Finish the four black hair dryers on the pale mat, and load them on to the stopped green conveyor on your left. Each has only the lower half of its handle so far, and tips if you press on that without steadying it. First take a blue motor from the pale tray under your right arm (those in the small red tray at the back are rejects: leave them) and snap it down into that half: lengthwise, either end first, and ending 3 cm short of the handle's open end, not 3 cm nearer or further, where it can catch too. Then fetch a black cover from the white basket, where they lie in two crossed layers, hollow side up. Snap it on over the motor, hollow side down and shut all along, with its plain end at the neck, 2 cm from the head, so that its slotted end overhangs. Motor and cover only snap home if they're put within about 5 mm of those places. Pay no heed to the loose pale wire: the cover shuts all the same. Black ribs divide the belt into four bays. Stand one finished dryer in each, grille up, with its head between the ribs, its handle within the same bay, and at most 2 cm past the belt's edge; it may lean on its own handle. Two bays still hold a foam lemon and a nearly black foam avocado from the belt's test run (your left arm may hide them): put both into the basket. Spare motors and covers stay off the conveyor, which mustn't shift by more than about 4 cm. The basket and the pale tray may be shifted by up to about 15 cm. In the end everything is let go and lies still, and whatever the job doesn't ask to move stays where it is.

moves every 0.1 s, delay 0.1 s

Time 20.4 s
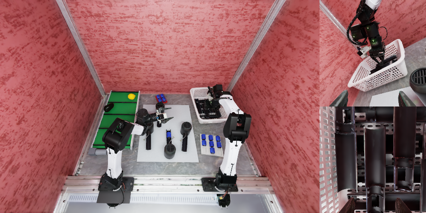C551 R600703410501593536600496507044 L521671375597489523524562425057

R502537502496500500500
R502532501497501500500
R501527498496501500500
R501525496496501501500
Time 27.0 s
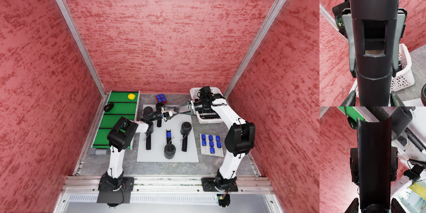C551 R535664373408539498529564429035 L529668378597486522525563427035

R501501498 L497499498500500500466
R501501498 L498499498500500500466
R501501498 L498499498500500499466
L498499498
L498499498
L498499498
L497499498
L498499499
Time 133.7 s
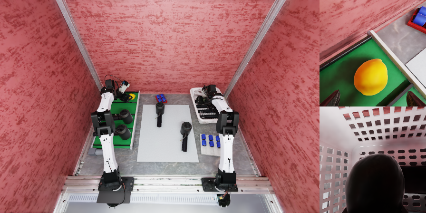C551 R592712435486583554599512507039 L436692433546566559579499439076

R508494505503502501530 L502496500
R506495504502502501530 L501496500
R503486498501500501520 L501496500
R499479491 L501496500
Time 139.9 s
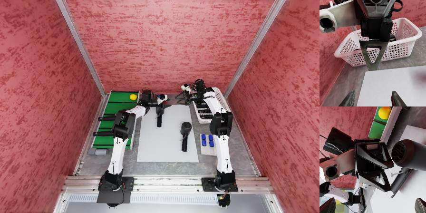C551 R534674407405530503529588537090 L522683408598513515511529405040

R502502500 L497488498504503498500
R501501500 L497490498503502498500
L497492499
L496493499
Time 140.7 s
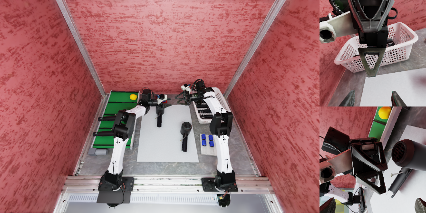C551 R534674407405530503529588537090 L522681407599510512508533406040

L500497499
L500498499
L500498499
L500498499
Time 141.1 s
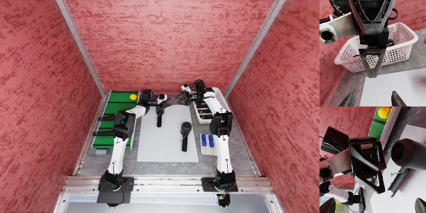C551 R534675407405530503529588537090 L522681407599510512508533406040

L500498499
L500498499
L500498499
R501498501 L500498499
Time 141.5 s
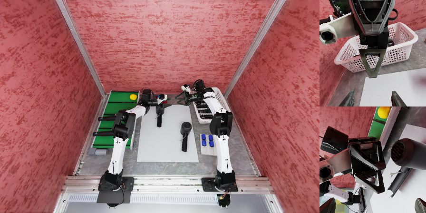C551 R534675407405530503529588536090 L522681407599510512508533406040

hold
hold
hold
hold
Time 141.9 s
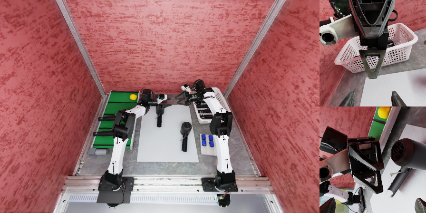C551 R534675407405530503529588537090 L522680407599510512508533406040

hold
L486500515496495503500
L472498529492489506500
L454495543489485508500
L442492552488481509500
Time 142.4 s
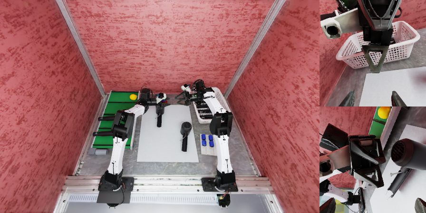C551 R534675407405530503529588537090 L516679412597514518513528405040

L435498549485481510500
L434509543482482510500
L433523536479483510500
L432537531477483510500
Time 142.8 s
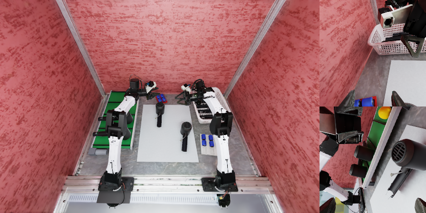C551 R534675407405530503529588537090 L493667427591521536531525408040

L429550525475483509500
L427554520475483509500
L426553513477483508526
L427551509480484507526
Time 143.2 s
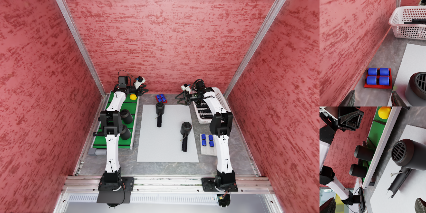C551 R534675407405530503529588537090 L473672434582533547545514412046

L428553502481485507513
L429555498483486506500
L440556495485488505500
L451556493487491504500
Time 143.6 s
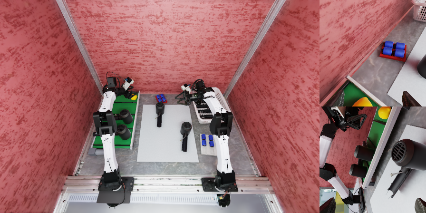C551 R534675407405530503529588537090 L446680435570545556561505421066

L473548493489495502500
L489533496493498501500
L500525498495501501500
L503521499496501501500
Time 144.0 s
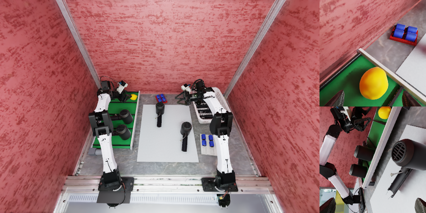C551 R534675407405530503529588537090 L438687433566549557565501424066

L503519500496501501500
L503519500496501500500
L503518499496501500500
L503516500497501500500
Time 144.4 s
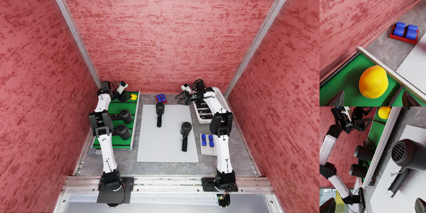C551 R534675407405530503529588537090 L438689433566550556565500424066

L502510500
L501503501
L500498501
L499496501
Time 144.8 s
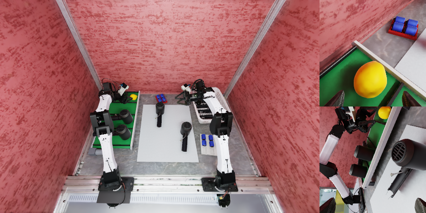C551 R534675407405530503529588537090 L438693432566552554565498424066

L499496501
L499497501
L499497501
hold
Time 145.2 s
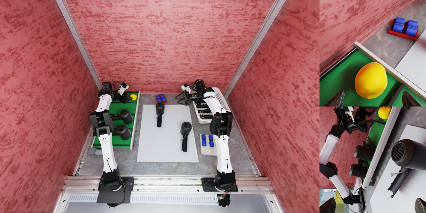C551 R534675407405530503529588537090 L438692433566552555565499424066

hold
hold
hold
R495501504502500500500 L504500506501500500510
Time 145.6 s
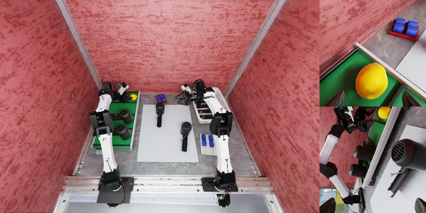C551 R534675407405530503529588537090 L438692433566551555565499424066

R491502509504500499500 L509499513503500500510
R492503508503500499500 L513506517503500500506
R493502505 L516514517
R493501500 L516521515
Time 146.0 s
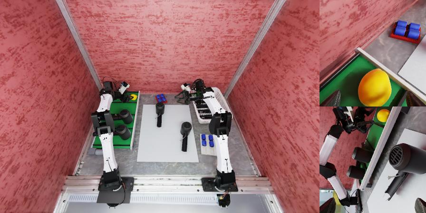C551 R534675409405531504530587540090 L441692436566550556564501423075

R494500499 L513523514
R495500499 L509519512500498499500
R495500499 L507516511
R496500498 L504508509
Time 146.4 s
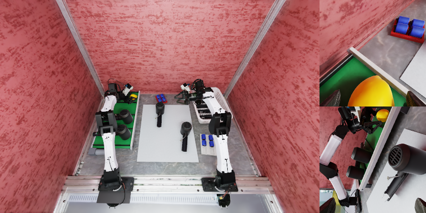C551 R533676409405531504530587540090 L445701439567551554564499423075

R497500499 L502503506
R499501499 L501501504501499500500
L500501503
R501501499 L501501503
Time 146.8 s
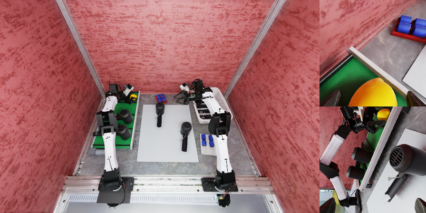C551 R532676409405531504530587540090 L446701440567551555564500423075

R501501498 L500502502
R501499499499500501500 L500502502500499500464
R501498499 L500502502500499500464
R500495499 L500504500498499500481
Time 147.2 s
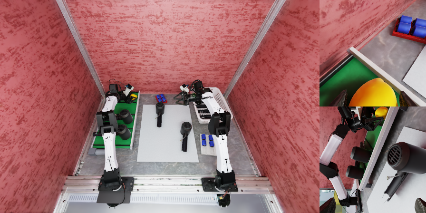C551 R532678409405531504530587538090 L446701440566551555564500423044

R500495499 L501505499
R500495499 L501493499
R500493499 L501481500
R500493499 L513461497505503498506
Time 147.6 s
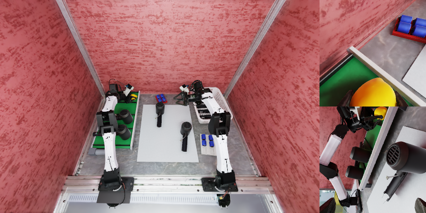C551 R532678409405531504530588537090 L445700440566551555564499423044

R500493499 L525447493510506497500
R500493499 L545450476512510495500
R501494499 L562441464516514494500
R500495499 L572435457520517493500
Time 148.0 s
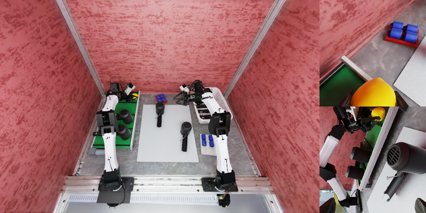C551 R532678409405531504530587538090 L452697436569550552561499421044

R500497499 L573432458525518492500
L572441459526520491500
L570452459524520490500
L572464463523522489500
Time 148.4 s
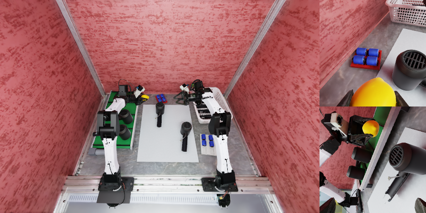C551 R532677409405531504530587539090 L476685422581537545545508411044

L575472465522524488500
L578473472523525488500
L579475477524526487500
R501502499 L568493483519522489500
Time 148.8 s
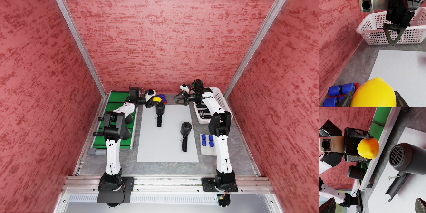C551 R532676409405530504529587539090 L501680412593522529525522406044

R501502499 L557510487514518492500
L532508492508511494500
L513496496506506496500
L502485499506503496500
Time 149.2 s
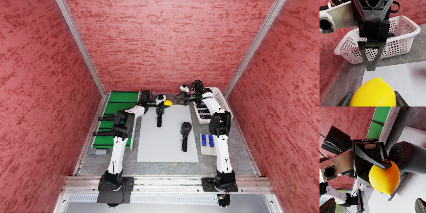C551 R532677408405530503529588538090 L520686408598513513509529405044

L499482501506501497500
L498485501505501497500
L498488500503501498500
L498490500
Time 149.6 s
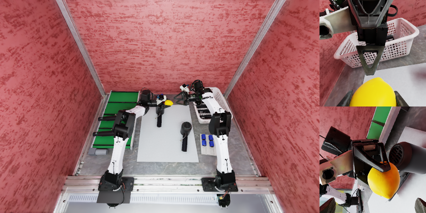C551 R532677408405530504529588538090 L520684408599511512508533406044

L498492500
L498494501
L499495501
L499496500
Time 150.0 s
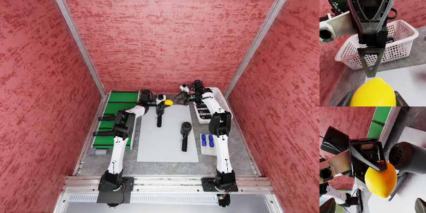C551 R532677408405530504529588538090 L519683408599510512508533406044

L500496500
L500497499
L500497499
L500497499
L500497499
L500497499
L500497499
L500498500
hold
